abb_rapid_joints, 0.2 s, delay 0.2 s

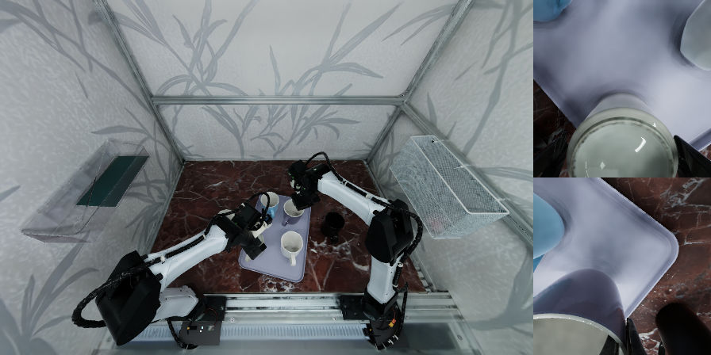R joints 33 114 99 -68 3 12, 351 -94 119, 12 2 -99, 34 -94 2, 6. L joints -39 79 47 -38 4 12, 218 110 74, 21 -26 -94, -79 -61 -1, 93. Camera -49 60 799, 64 0 -77, 0 -100 0
T_ROB_R: MoveAbsJ [33.1,113.9,99.2,-68.3,2.8,12.3], vmax, fine, tool0;
T_ROB_R: g_MoveTo 6.3;
T_ROB_L: MoveAbsJ [-38.9,78.7,47.0,-37.7,3.8,11.6], vmax, fine, tool0;
T_ROB_L: g_MoveTo 93.1;

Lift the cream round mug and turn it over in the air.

T_ROB_R: MoveAbsJ [33.1,113.9,99.2,-68.2,2.8,12.3], vmax, fine, tool0;
T_ROB_R: g_MoveTo 0.0;
T_ROB_L: MoveAbsJ [-38.9,79.5,47.6,-38.8,4.2,12.0], vmax, fine, tool0;
T_ROB_L: g_MoveTo 41.9;
